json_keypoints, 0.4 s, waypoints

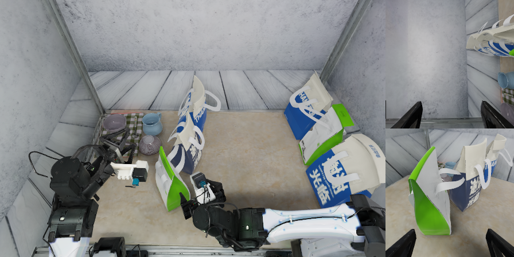R 166 40 225, 82 43 -37, 48 -88 3, 91. L 240 233 383, 88 -47 0, 0 1 -100, 70. Camera -142 41 870, 66 1 -75, 1 -100 -1
{"right": {"points": [67.2, -11.4, 268.6, 139.8, 89.2, 222.9, 192.4, -8.2, 226.5]}, "left": {"points": [134.4, 289.6, 383.6, 240.3, 233.3, 338.3, 240.2, 232.8, 428.7]}}

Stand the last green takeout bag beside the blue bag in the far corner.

{"right": {"points": [48.2, 33.3, 267.3, 124.0, 137.1, 236.3, 177.0, 39.1, 237.8]}, "left": {"points": [134.4, 289.6, 383.6, 240.4, 233.4, 338.6, 240.1, 232.7, 428.6]}}
